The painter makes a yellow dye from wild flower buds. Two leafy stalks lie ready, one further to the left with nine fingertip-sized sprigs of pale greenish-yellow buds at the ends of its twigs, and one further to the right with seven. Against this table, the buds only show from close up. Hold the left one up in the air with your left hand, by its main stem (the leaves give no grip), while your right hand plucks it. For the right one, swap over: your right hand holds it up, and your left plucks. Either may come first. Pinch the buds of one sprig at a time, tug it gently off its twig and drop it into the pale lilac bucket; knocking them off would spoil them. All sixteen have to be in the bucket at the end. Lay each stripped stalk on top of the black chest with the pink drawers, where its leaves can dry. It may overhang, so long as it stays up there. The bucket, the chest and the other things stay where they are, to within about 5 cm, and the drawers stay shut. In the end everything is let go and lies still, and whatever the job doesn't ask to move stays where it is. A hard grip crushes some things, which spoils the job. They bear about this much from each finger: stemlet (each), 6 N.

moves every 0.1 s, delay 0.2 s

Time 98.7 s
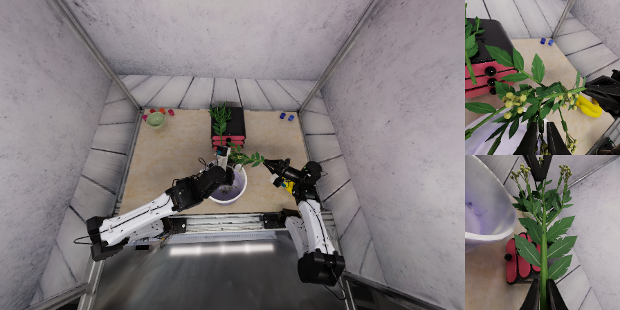C566 R544660314411509545518416552007 L511653310553550569585469457008

R501501502 L475487471501503502500
R502501504499503499494 L474502478501505505500
R501501503 L475519486500506508500
L481529493500507509500
L487531496499507510500
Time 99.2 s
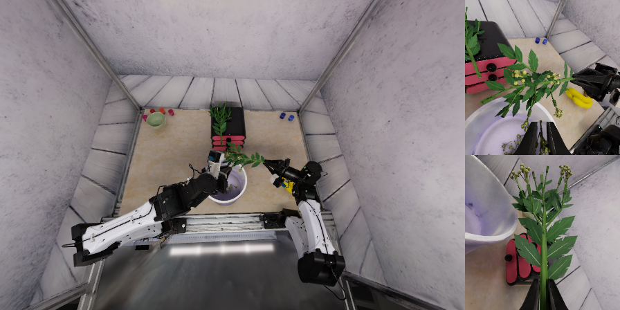C566 R543660314411509545518416552007 L506647301557549566582468453008

R499498499 L493520497500505507531
R500498499 L496511496501504504531
R500497499 L496507497501503503516
R499497499 L495506497501502503500
R499496499 L495504498501501502500
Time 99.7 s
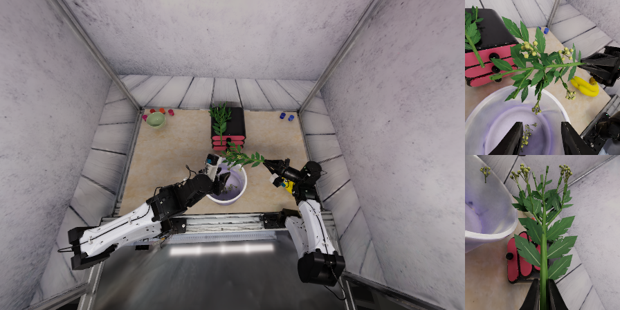C566 R544661314412510546518417553007 L502654300557554562582472449038

R499497499 L495504498
R500498499 L495500502501502503500
L497495506500504504500
L498482517499508505500
L501467524498512506500
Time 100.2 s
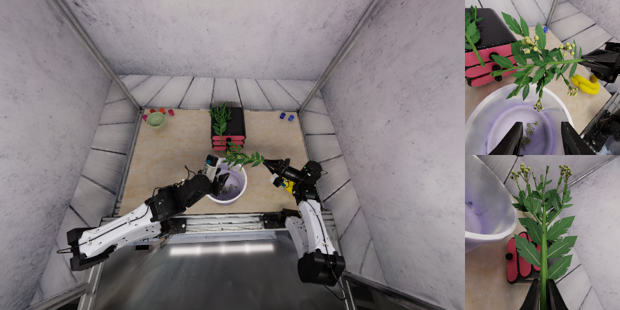C566 R544661314411510545518417552007 L501655299557555561581474448038

L508457530498513506500
L513458528497515507500
L518483517496513506500
L517504508496510505500
L514518500496507505500
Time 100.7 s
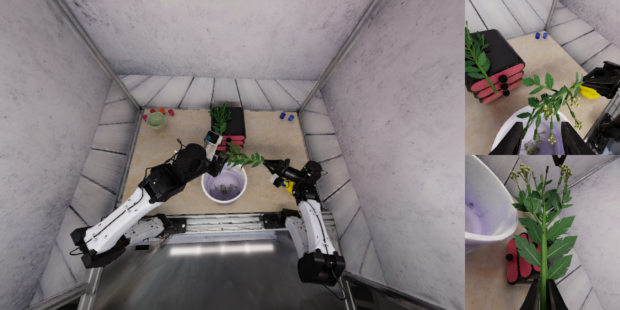C566 R544661314411509545518417552007 L501639314559557557578478442038

L513515501497504503500
L512511503498503501500
L511509503
L512507504
L512508505
